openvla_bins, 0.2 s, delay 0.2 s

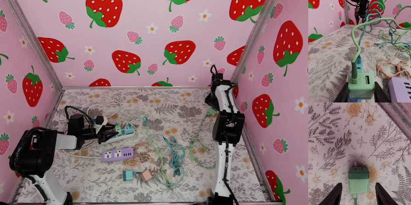R 359 26 1063, 22 45 87, 71 54 -46, 55. L -200 140 913, 93 -10 35, 31 72 -62, 39. Camera 887, 0 -65 -76

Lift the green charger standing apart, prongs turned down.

129 129 131 128 128 128 149 129 125 132 128 127 129 0
